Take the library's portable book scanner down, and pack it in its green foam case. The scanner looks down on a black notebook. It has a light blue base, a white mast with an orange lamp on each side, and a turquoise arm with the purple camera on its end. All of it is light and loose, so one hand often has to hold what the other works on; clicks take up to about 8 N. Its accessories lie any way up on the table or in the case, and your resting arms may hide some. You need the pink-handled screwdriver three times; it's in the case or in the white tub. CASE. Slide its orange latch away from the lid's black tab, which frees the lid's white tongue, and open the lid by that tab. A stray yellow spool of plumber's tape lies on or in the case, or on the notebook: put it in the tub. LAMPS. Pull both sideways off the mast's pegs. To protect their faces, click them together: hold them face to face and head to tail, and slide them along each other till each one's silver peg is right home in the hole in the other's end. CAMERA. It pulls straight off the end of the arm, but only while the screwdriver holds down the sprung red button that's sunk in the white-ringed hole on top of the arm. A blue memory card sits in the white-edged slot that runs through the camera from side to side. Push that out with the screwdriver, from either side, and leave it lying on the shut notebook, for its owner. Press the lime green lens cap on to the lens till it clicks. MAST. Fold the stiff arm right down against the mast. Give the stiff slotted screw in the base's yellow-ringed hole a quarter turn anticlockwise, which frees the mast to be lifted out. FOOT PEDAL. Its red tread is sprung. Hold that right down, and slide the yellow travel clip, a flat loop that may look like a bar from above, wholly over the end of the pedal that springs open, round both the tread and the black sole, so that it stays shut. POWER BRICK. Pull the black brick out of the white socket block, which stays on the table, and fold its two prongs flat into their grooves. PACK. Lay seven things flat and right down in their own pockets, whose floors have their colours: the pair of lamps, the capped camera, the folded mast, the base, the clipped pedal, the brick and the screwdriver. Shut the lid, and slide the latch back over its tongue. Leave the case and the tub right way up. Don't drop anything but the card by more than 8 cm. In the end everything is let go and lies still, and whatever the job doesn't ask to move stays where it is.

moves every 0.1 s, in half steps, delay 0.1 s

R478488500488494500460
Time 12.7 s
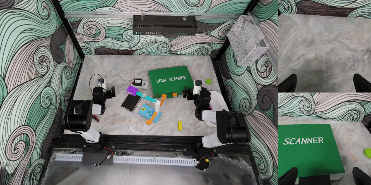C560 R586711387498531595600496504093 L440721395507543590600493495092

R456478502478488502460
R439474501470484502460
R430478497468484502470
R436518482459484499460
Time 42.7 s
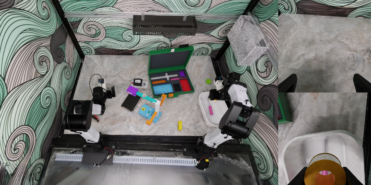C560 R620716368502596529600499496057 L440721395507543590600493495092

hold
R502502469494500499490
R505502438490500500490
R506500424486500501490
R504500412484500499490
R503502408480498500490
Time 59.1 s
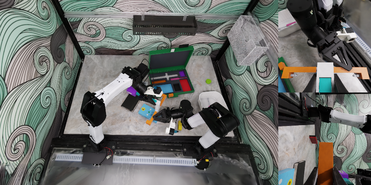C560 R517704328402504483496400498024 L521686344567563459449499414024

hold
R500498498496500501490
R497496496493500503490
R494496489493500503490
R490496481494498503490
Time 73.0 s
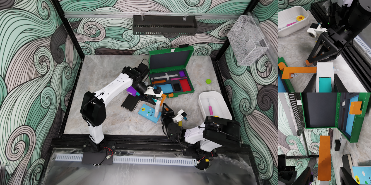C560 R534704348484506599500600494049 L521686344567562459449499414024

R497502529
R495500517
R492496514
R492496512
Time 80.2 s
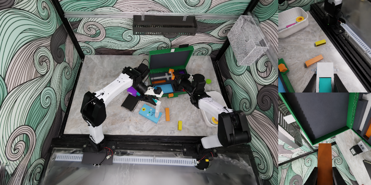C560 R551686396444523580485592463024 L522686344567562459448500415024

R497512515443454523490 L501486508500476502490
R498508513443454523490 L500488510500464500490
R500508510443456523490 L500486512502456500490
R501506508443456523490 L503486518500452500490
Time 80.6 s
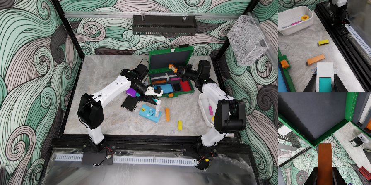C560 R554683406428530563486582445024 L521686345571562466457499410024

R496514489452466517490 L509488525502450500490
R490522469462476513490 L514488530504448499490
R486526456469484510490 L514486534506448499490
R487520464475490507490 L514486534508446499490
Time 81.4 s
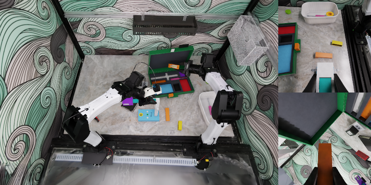C560 R555683408417533545489570429024 L521686347577563498501494400024

R496506489492498501490 L504486544510440498490
R497502493 L501488547510440498490
R497500496 L499488547510438498490
L495488548512438498490
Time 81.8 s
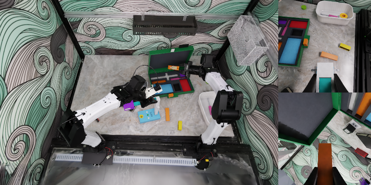C560 R555684406416534543489566426024 L521686349575564515524494403024

L493488548512436498490
R498496500 L491488549512436498490
L488488547510436498490
L484488548510436498490
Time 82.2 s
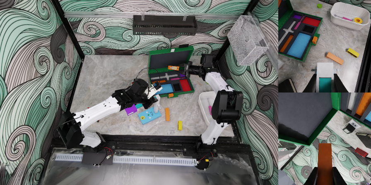C560 R555684406416534543489566426024 L521686352569565532546495411024

L482488546512434498490
L478488545512434500490
L478488545512434500490
L478490545510434500490
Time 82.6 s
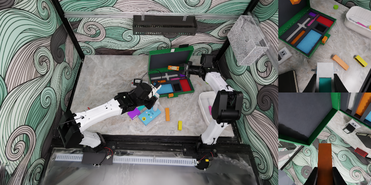C560 R555684406416534543489566426024 L520686354559565547566495425024

L479488542510434500490
L479488541508434500490
L475490539511434502490
L472490538511434502490
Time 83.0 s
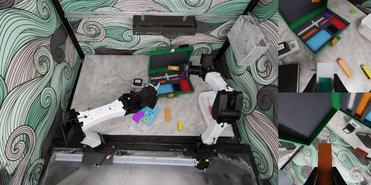C560 R555684406416534543489566426024 L519686356545566560582495443024

L472492534511436504490
L471496532511438504490
L472502526511452504490
L473508521513466506490
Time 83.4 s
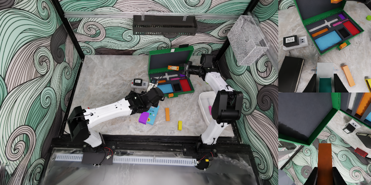C560 R555684406416534543489566426024 L518686359530566568593494464024

L479508518514478508490
L483508515512484508490
L485508515512486510490
L486508515512488510490
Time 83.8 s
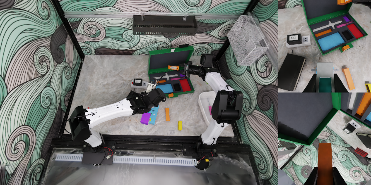C560 R555684406416534543489567426024 L517686359527566570595493470024

L486508515512488510490
L486508515512488510490
L486506515512488510490
L486506515510490510490
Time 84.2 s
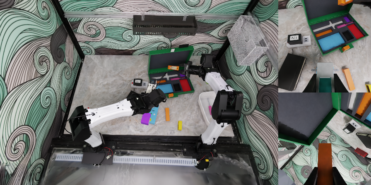C560 R555684406416534543489567426024 L517686359526565571596494471024

L485506515508492509490
L485506515508492509490
L486506513506494509490
L487504508505496507490
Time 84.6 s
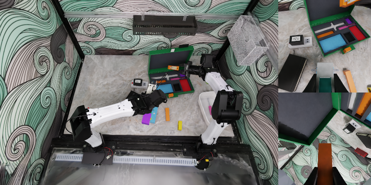C560 R555684406416534543489567426024 L517686360523563574596495474024

L489504506501498506490
L490504502
L492504501
L492504500
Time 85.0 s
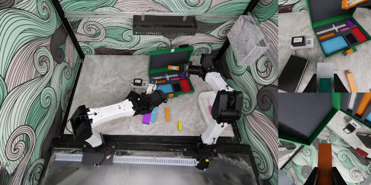C560 R555684406416534543489567426024 L516686361522562575597496475024

L492504500
L494504499
L494504499
L496504499
L496502499
L498502498
L497502496
L497502496
L497502496
L497502496
L497502496
L497502496
L497502496
L497502496
L497502496500500502527
L497502496500500502527
L504500499500500498518
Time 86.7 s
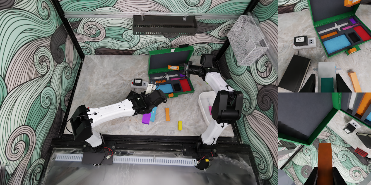C560 R555684406416534543489567426024 L514688361518564575597502475040

L520488498501500486500
L522488500501500486500
L522490500501500486500
L518464487501500486500
L513440473502500487500
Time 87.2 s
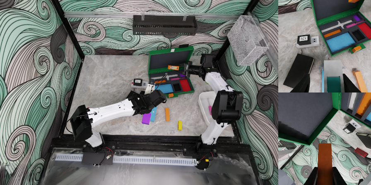C560 R555684406416534543489567426024 L513688361516564575597504476049

L521414470498502488500
L533394469495504487500
L553412480488502488500
L570452483479502496500
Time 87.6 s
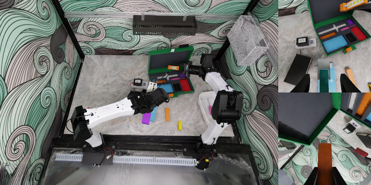C560 R555684406416534543489567426024 L516676357520564574597499474049

L576488482472504501500
L569524469468500504500
L559540458470494502500
L551544456472492501500
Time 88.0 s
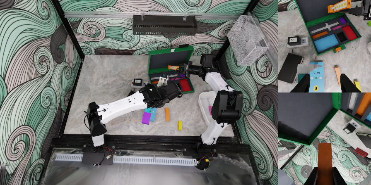C560 R555684406416534543489567426024 L529674356519572567597498474049

L543556455476488500500
L535564459479486498500
L530564462483484497500
L530568464487484494500
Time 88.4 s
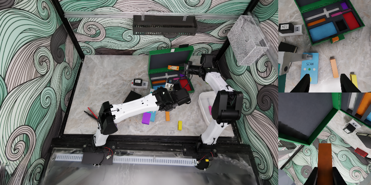C560 R555684406416534543489567426024 L535685351512580559598500479049

L528574466489484494500
L527576469489486494500
L529580470489486494500
L533582471490486492500
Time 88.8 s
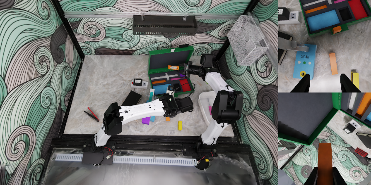C560 R555684406416534543489567426024 L537697346506583556599502485049

L531582472492486491500
L531584472492486491500
L530578474492486491500
L528570476492486491500
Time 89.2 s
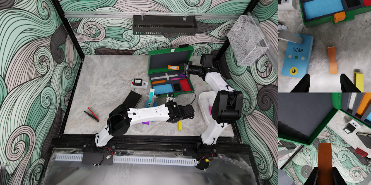C560 R555684406416534543489567426024 L539710342502584554600503491049

L525556481495490493500
L521546490497492493500
L516540499497494493500
L513536504497494493500
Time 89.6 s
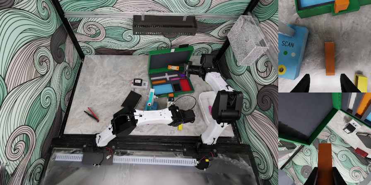C560 R555684406416534543489567426024 L541718340501585552600502495049

L513532506497496493500
L513528504497496494500
L511526506497496494500
L510526508497496494500
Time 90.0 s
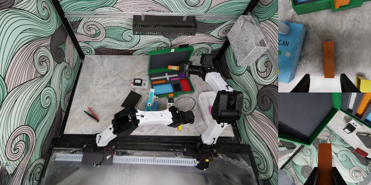C560 R555684406416534543489567426024 L542722340501585552600501496049

L508526509497496496500
L508524509497496496500
L509518504
L507512503
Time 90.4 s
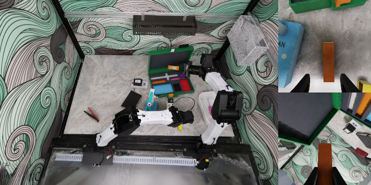C560 R555684406416534543489567426024 L542725341501585552600501497049

L506510501
L506508501
L504510501
L504508501
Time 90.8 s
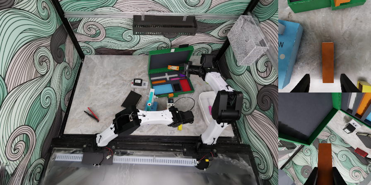C560 R555684406416534543489567426024 L543725342501585552600501497049

L502506502
hold
hold
hold
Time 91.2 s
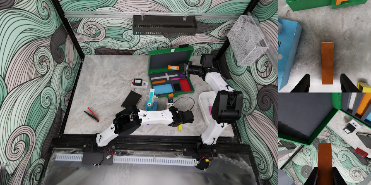C560 R555684406416534543489567426024 L543726342501586551600500498049

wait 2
L505510503
L509522506502500498500
L509520506
L506522509
L502518512
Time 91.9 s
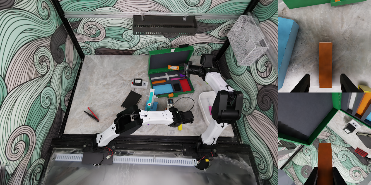C560 R555684406416534543489567426024 L544729342502586551600499498049

L501518514
L500514510
L501514508
L501514508
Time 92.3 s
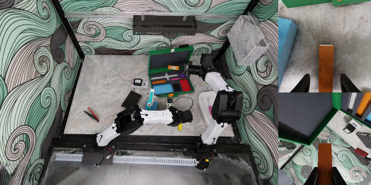C560 R555684406416534543489567426024 L544732344502586552600498500049

L501516508
L500518510
L499512506
L501508504
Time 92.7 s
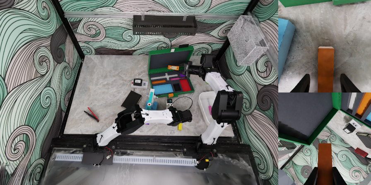C560 R555684406416534543489567426024 L544734345502586552600498500049

hold
hold
hold
hold
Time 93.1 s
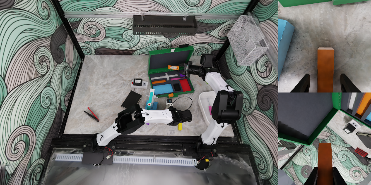C560 R555684406416534543489567426024 L544734346502586552600498499049

L498502500500504502461
L498502498500502502461
L498502498500502500480
L498500498500500500488
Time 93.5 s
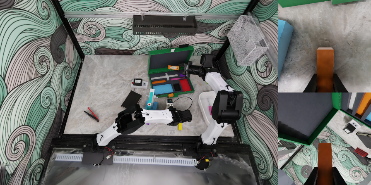C560 R555684406416534543489567426024 L544734346502586552600499498023

L498500498500500500488
L498500498500500500488
hold
hold
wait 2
